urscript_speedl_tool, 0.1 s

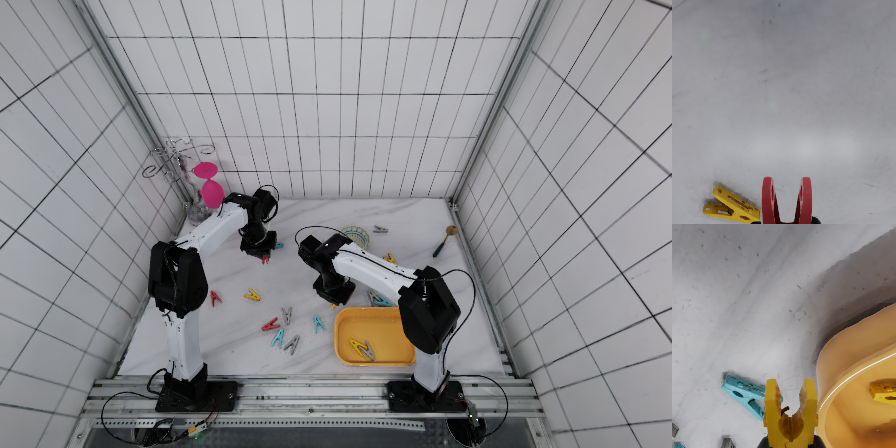R -3 778 362, 2 100 -2, 86 -3 -51, 16. L -230 775 517, 5 100 2, 100 -5 3, 16. Camera 887, 0 77 64, 100 0 0

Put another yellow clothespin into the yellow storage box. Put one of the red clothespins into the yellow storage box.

speedl(in_tool([0.027, 0.107, 0.001, 0.02, 0.00, 0.33]), a=5) # right
rq_move(255) # right
speedl(in_tool([-0.079, 0.084, 0.000, -0.05, 0.07, -0.05]), a=5) # left
rq_move(255) # left
